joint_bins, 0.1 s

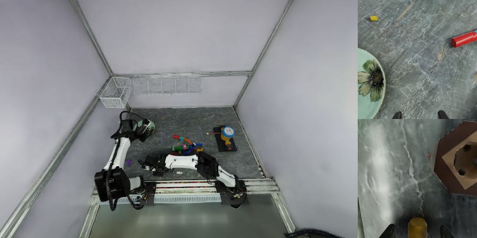R joints 78 133 107 -49 -2 -7, 103 198 22, 3 28 -96, 100 -10 0, 40. L joints 10 74 58 -39 33 40, 330 265 176, 54 -46 -70, -65 -76 0, 29. Camera -108 38 889, 62 0 -78, -2 -100 -1

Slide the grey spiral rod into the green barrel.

128 128 128 128 128 128 111 128 128 128 128 128 128 81
